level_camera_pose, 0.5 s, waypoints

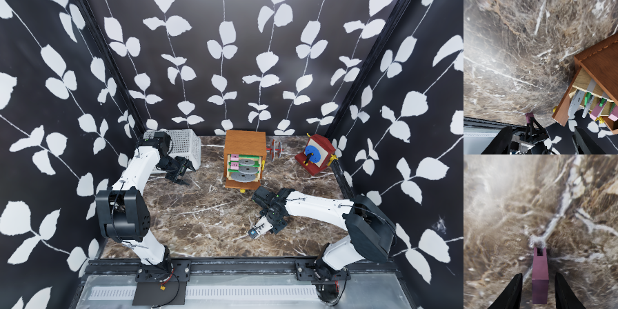R 171 814 282, -1 100 0, -55 -1 83, 36. L -171 679 442, 51 85 12, 37 -34 86, 60. Camera 856, 1 77 64, 100 -1 0
R543704320499600500445499583036 L457670360551585512537466586060

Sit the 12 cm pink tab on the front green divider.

R542704321499600501446499584000
